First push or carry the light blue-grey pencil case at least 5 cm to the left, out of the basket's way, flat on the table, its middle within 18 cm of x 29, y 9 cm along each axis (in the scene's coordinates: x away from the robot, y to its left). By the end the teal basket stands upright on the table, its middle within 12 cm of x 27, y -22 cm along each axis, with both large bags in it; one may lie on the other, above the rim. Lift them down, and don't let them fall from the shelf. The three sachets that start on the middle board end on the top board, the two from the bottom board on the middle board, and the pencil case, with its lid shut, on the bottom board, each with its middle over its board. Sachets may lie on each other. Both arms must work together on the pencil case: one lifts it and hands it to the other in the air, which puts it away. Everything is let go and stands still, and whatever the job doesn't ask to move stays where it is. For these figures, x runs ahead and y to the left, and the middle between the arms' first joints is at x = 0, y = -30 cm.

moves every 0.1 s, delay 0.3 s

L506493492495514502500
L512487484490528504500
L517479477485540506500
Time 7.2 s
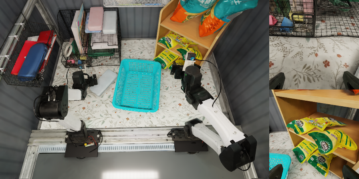C562 R563671380506526596600503493090 L419724393493555583600499509090

L523476476484547506500
L530485471480552508500
L534496463477555508500
L535502460478557510500
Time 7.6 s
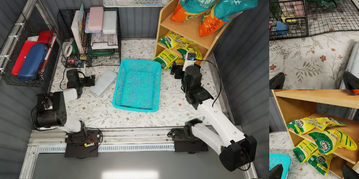C562 R563671380506526596600503493090 L419716391510561579599504484090

L533504461479559511500
L533507464482561513500
L532506468485562514500
L531505470488563514500
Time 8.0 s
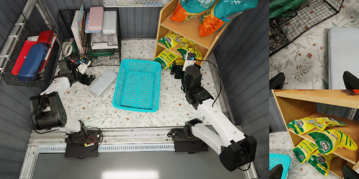C562 R563671380506526596600503493090 L425711388533573559581510442090

L530504471490564514500
L525503472490564515500
L521503472490563517500
L518502473490563518500
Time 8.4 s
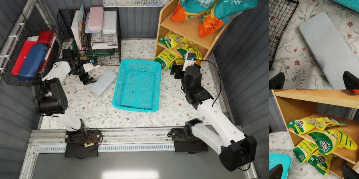C562 R563671380506527596600503493090 L434712386544586524527513405090

L515502471489562518500
L506501471489544513500
L497501471489527508500
L492499473489514504500
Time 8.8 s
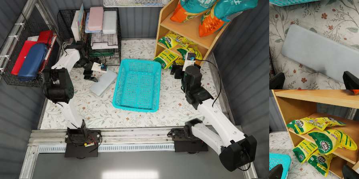C562 R563671380506527596600503493090 L443713387533594499464512407090

L490498479491507502500
L494498484492504500500
L497499487493503499500
L499500491495502499500
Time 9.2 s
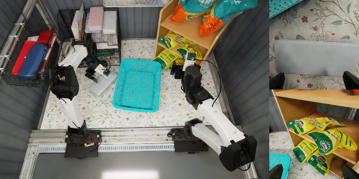C562 R563671380506527596600503493090 L443713383524596489444504417090

L501500495497502498500
L501500498
hold
L501499501
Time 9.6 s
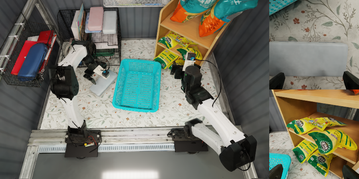C562 R563671380506527596600503493090 L442713380523596484444499417090

L501499502
L501499501
L501499501
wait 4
L509506499498500496500
L518513498496501492500
L524519496494501490500
L527524495493502488500
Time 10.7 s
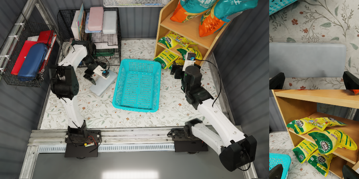C562 R563671380506527596600503493090 L443713379524596482444499417090

L529525492493502488500
L529525491493502488500
L524522492495502490500
L518520493496501493500
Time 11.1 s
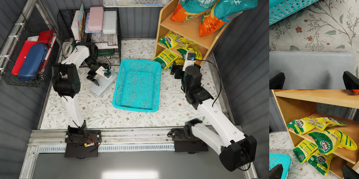C562 R563671380506527596600503493090 L448717379531592478444499417090

L513518493498501495500
L511518492498501497500
L510520492
L510520492
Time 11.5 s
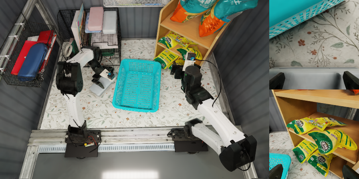C562 R563671380506527596600503493090 L454723378538588473443500418090

L508516493
L505511494
L497508499500496502500
L489508501502493505500
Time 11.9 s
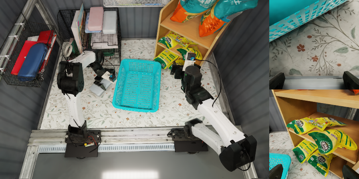C562 R563671380506527596600503493090 L456727376540588472441501419090

L482508503503490507500
L477506506505488510500
L465502511507480514500
L458500513508474518500
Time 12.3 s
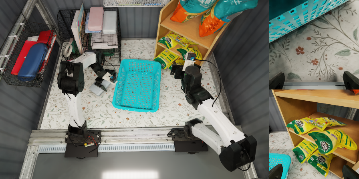C562 R563671380506527596600503493090 L457730375540587472442501419090

L451501513507469518500
L448501514505466516500
L447501513503465513500
L447501513502465511500
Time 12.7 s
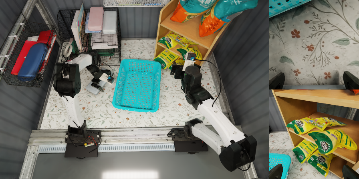C562 R563671380506527596600503493090 L447730378534593484456501410090

L448500511501466509500
L450499509501467508500
L451498508500468507500
L451497507500468506500
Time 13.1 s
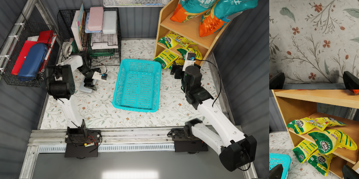C562 R563671380506527596600503493090 L431731381529595495485500401090

L466497505500476505500
L480496504501484504500
L492496503501490504500
L496496503501493503500
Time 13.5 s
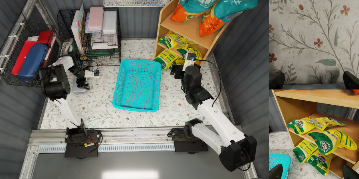C562 R563671380506527596600503493090 L417732383527596502512499401090

L496496503501493503500
L496496502501494503500
L497496502501495503500
L497496501501496502500
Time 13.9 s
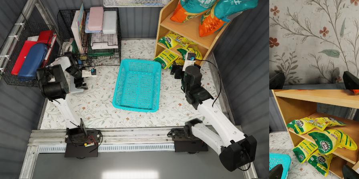C562 R563671380506527596600503493090 L416732383526597503516498401090

L499498500
hold
L501502498
L501501498
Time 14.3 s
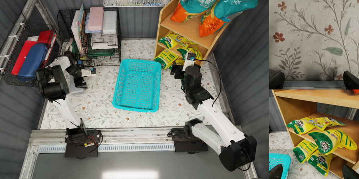C562 R563671380506527596600503493090 L414730384523597505521500402090

L501501499
hold
hold
hold
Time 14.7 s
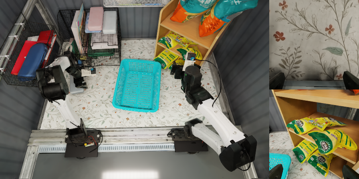C562 R563671380506527596600503493090 L414731384523597505522500402090

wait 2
L504488499
L506476500
L516464499501490499500
L523455501503480498500
L533451499505464496490
L540453495504452493490
L547458492503444491488
L549460497504439490493
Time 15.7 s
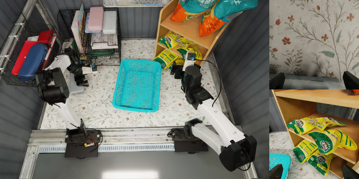C562 R563671380506527596600503493090 L421719384522597512533504406086

L552466500504440491491
L554472502505441492495
L557483502504448494495
L557491503505454496500
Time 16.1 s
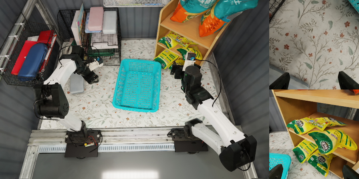C562 R563671380506527596600503493090 L437706379521595524569503427073

L556496504506460497500
L557497508508463498500
L537496515508471499500
L516494519508478499500
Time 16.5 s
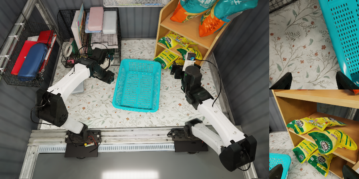C562 R563671380506527596600503493090 L460702373515594531591500459067

L497492520507484499500
L495492519506489499500
L497492517506493499500
L499492516506495500500
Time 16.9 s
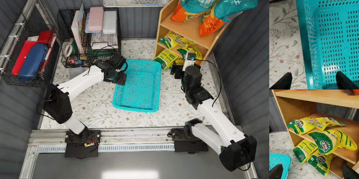C562 R563671380506527596600503493090 L473703371507593535598500479067

L500493514505496500500
L501497510503498500500
L500501505
L500502501
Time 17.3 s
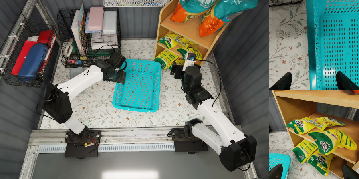C562 R563671380506527596600503493090 L472701374506592539599500484067

hold
hold
hold
L500512498499501500495
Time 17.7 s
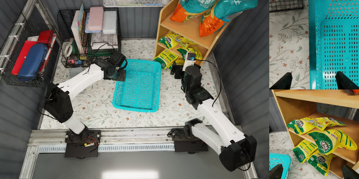C562 R563671380506527596600503493090 L472701376505591541599500486067

L500523498499500500495
L499533497499500501490
L498538496499500501490
L499533498500500500490
L500527500501500499490
L501516502501500499490
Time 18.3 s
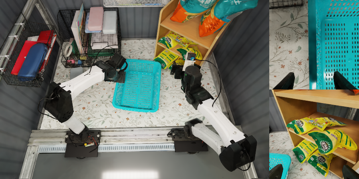C562 R563671380506527596600503493090 L472708375505592540599501486055

L501509501501500499490
L500505500500500500490
L498505498499500500490
L497506496499500501490
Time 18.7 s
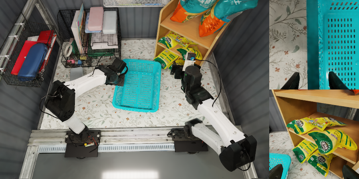C562 R563671380506527596600503493090 L472714376505591541599500486041

L497506496499500501490
L497505496499500501490
L498503497499500501490
L499502498499500501492
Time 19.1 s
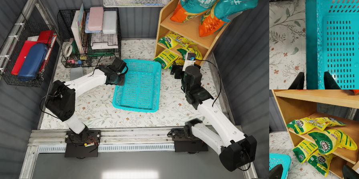C562 R563671380506527596600503493090 L472714376506591541599500486026

L498502498499500501495
L498502498499500501495
L498502498499501501495
L484502495499501501505
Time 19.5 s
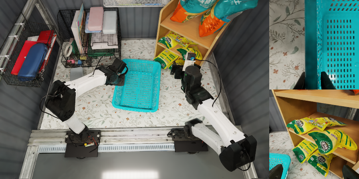C562 R563671380506527596600503493090 L472714376506591541599500487020

L471502493
L458501490499502501500
L451501488499503503500
L451501487499505504500
L454501487499507504500
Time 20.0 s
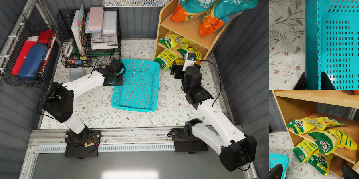C562 R563671380506527596600503493090 L467714376508590542599497489019

L455501486499508505500
L455501486499508505500
L455501486498509505500
L455501486498509505500
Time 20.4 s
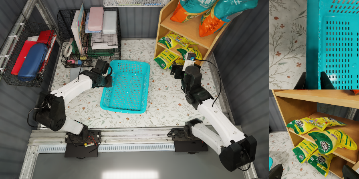C562 R563671380506527596600503493090 L451714373508590543599496490019

L456501485498509505500
L457501484498510504500
L472501486498509504534
L487501490499509504534
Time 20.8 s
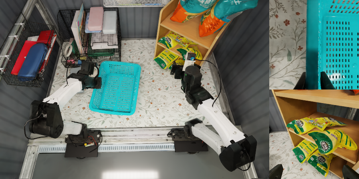C562 R563671380506527596600503493090 L436714371508590543599496489019

L501500493499508502520
L505494500502506500500
L506493502503504499500
L506492503503503498500
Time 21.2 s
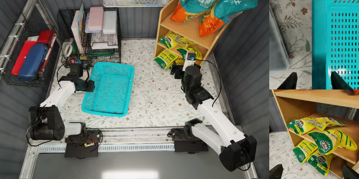C562 R563671380506527596600503493090 L427716367505592538599500486052

L505493503503503498500
L504494503502502498500
L503496503
L502497503
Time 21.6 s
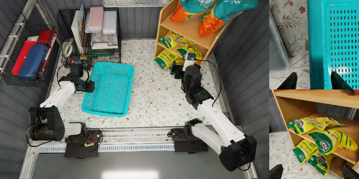C562 R563671380506527596600503493090 L427716366506592539598501483052

L501497503
L501497503
L500497503
L500497503
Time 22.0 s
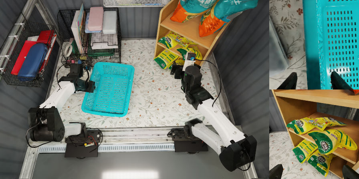C562 R563671380506527596600503493090 L428716366507592539598500481052

L500498502
hold
hold
hold
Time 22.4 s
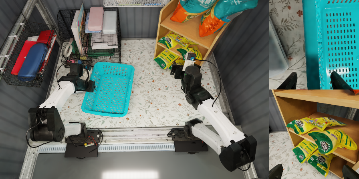C562 R563671380506527596600503493090 L428715367508591540598500481052

R500485502503503501500 L500488500
R499471504506506502500 L500475500
R499451507510511503500 L494466503501497500500
R500435508513514504500 L488465503502495500500
R503428508515517505500 L470481509503487501507
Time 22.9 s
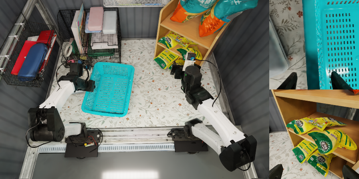C562 R563670380507526596600503492090 L428712368508591540598500481052

R506428508515519505500 L453495516504480500507
R507429509515521506500 L440504524506474500509
R506429511515522506500 L435506533508472500506
R505430513516523506500 L441511537512475501511
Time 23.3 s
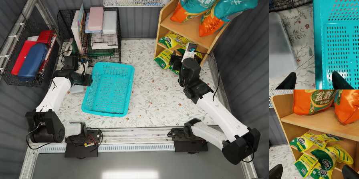C562 R560653383515515598598506484090 L424702371505589545599501487056

R505431515516524506500 L445514537515477502508
R503435519515525506500 L463526527518487503514
R501436523514526506500 L479540515517494503510
R499443525513526506500 L492548507516501503515
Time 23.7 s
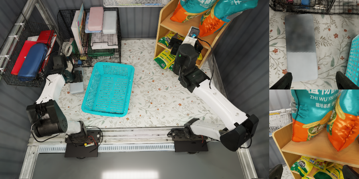C562 R559630390535501594592516465090 L404706381492585551599500516071

R498449525511526506500 L497545510518504504510
R497457523509524505500 L496524513516504504505
R497460521508522505500 L495505514514503504500
R500474510505515503500 L495495512509501503500
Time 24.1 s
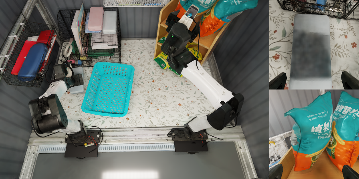C562 R557613399555492583582525448090 L401720381489581558598499520087

R503486500502509502500 L496499505505501502500
R505494493499505500500 L497504500
R503494494 L497506498
R501495497 L498507497
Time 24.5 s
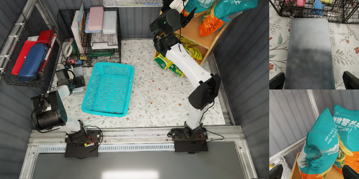C562 R555603408571488569569534436090 L400723385489573568599499517089

R499497500 L499505497
R497500501 L500502499
R497502503
R496503503
